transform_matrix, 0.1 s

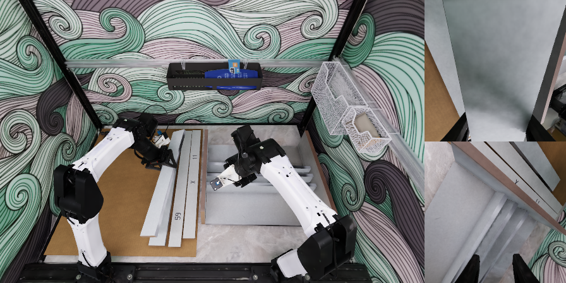R 278 -134 226, 25 33 -91, 77 51 39, 37. L 356 110 170, -4 -46 -89, -12 -88 46, 61. Camera -127 -75 895, 65 1 -76, 0 -100 -1
right matrix: -0.590 0.767 0.252 0.278 0.798 0.507 0.325 -0.134 0.122 0.393 -0.912 0.226; gripper: 0.037
left matrix: 0.991 -0.124 -0.042 0.356 -0.129 -0.878 -0.462 0.110 0.020 0.463 -0.886 0.170; gripper: 0.061

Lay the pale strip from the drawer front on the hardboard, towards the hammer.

right matrix: -0.251 0.960 0.126 0.304 0.965 0.237 0.116 -0.194 0.082 0.150 -0.985 0.178; gripper: 0.038
left matrix: 0.999 -0.050 0.008 0.369 -0.049 -0.992 -0.116 0.188 0.013 0.115 -0.993 0.108; gripper: 0.045
